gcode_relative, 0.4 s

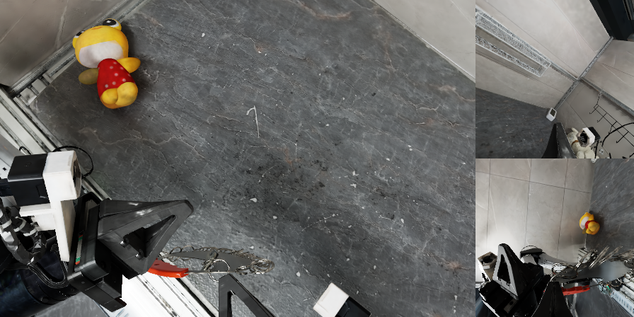R 120 -16 323, 35 93 -13, 10 -17 -98, 1. L 136 70 390, 91 -35 20, -40 -70 59, 0. Camera 145 -2 750, 19 18 -97, 70 -71 0

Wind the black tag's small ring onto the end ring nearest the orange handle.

T1 G91 G1 X-1.2 Y0.2 Z0.6 A0.0 B-0.1 C0.2 S0.0
T2 G91 G1 X-0.1 Y0.7 Z3.2 A0.0 B0.1 C-0.1 S0.0
